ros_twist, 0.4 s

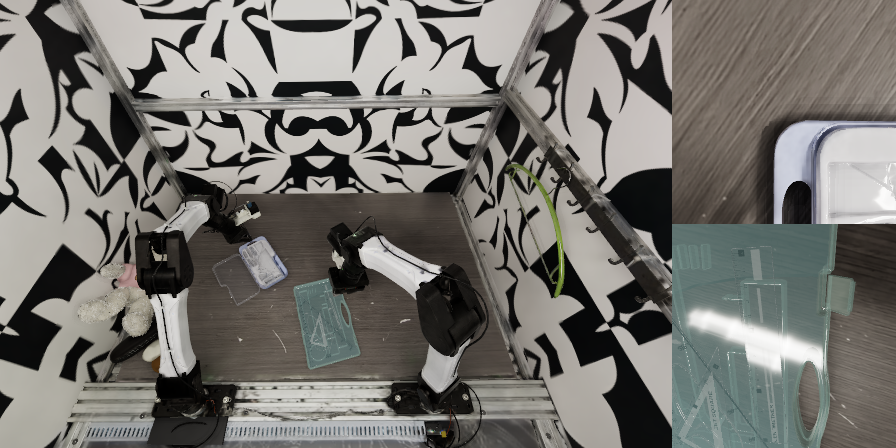R 262 -78 100, -4 21 -98, 24 -95 -21, 34. L 499 254 51, 21 -41 -89, -82 -57 7, 21. Camera -117 -59 889, 62 0 -78, -1 -100 0

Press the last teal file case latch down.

right_twist: {linear: {x: 0.094, y: 0.027, z: 0.013}, angular: {x: -0.09, y: -0.01, z: 0.00}}
right_gripper: {position: 0.034}
left_twist: {linear: {x: 0.000, y: 0.000, z: 0.000}, angular: {x: 0.00, y: 0.00, z: 0.00}}
left_gripper: {position: 0.021}
